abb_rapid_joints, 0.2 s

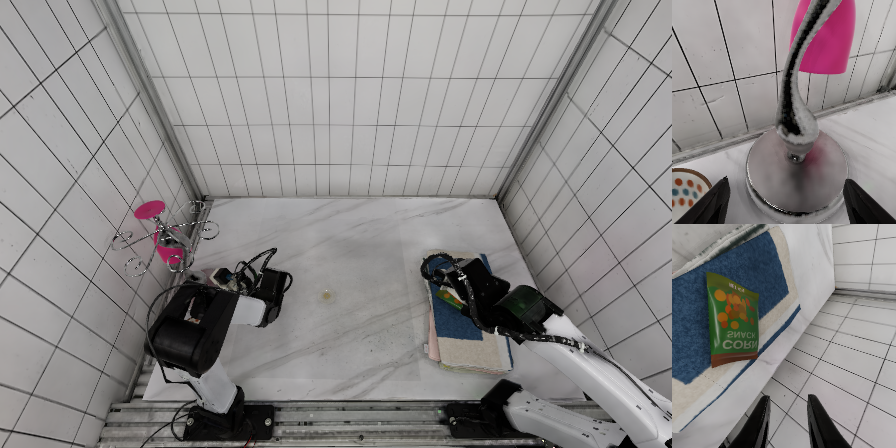R joints 34 56 53 -61 44 -37, 236 -284 218, 65 -38 -65, 57 -32 76, 27. L joints -17 97 30 10 -78 -56, 300 383 96, 40 90 -18, 92 -40 -1, 78. Camera -126 63 879, 65 -1 -76, -1 -100 0
T_ROB_R: MoveAbsJ [34.1,55.6,53.4,-61.1,43.7,-37.1], vmax, fine, tool0;
T_ROB_R: g_MoveTo 26.9;
T_ROB_L: MoveAbsJ [-17.1,97.1,30.4,9.5,-78.0,-56.0], vmax, fine, tool0;
T_ROB_L: g_MoveTo 77.7;

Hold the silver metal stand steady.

T_ROB_R: MoveAbsJ [34.1,55.6,53.4,-61.1,43.7,-37.0], vmax, fine, tool0;
T_ROB_R: g_MoveTo 27.6;
T_ROB_L: MoveAbsJ [-9.5,103.4,34.3,24.0,-75.2,-43.6], vmax, fine, tool0;
T_ROB_L: g_MoveTo 77.8;
